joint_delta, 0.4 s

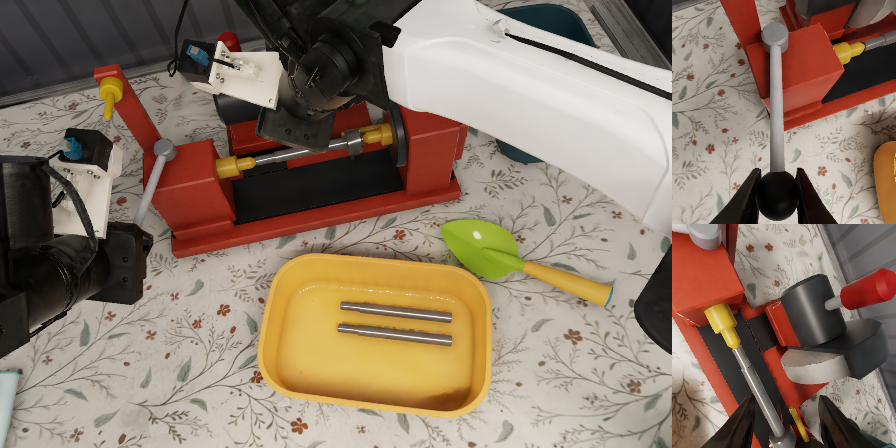R joints 34 119 111 -46 5 -35, 456 -10 179, 53 26 -81, 81 -44 39, 49. L joints -20 80 56 -26 -1 1, 356 179 148, 60 -20 -77, -35 -94 -3, 28. Camera 61 -12 625, 48 -4 -88, -22 -97 -8

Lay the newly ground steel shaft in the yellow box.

R525487451490531314492 L503497495501502477494
